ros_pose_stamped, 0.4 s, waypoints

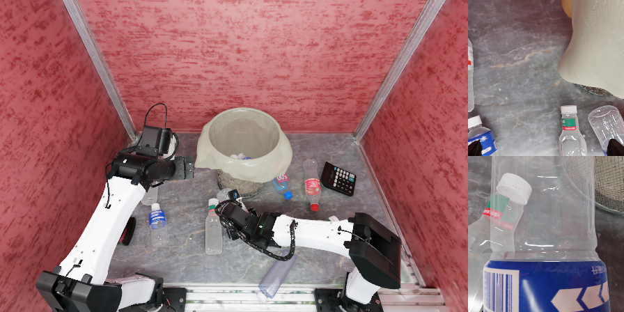R 238 45 93, 56 26 -78, 42 -91 0, 58. L 321 233 279, 58 -12 -81, -1 -99 14, 89. Camera -112 55 880, 63 0 -78, 1 -100 0
right_pose: {position: {x: 0.2378, y: 0.0448, z: 0.0933}, orientation: {x: -0.922, y: -0.203, z: -0.321, w: 0.069}}
right_gripper: {position: 0.0585}
left_pose: {position: {x: 0.3209, y: 0.2326, z: 0.2788}, orientation: {x: 0.950, y: 0.017, z: 0.303, w: 0.071}}
left_gripper: {position: 0.0892}

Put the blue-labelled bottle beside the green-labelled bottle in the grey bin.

right_pose: {position: {x: 0.2280, y: 0.0484, z: 0.1721}, orientation: {x: -0.885, y: -0.244, z: -0.383, w: 0.103}}
right_gripper: {position: 0.0180}
left_pose: {position: {x: 0.2943, y: 0.2584, z: 0.2326}, orientation: {x: 0.968, y: 0.035, z: 0.244, w: 0.054}}
left_gripper: {position: 0.0896}
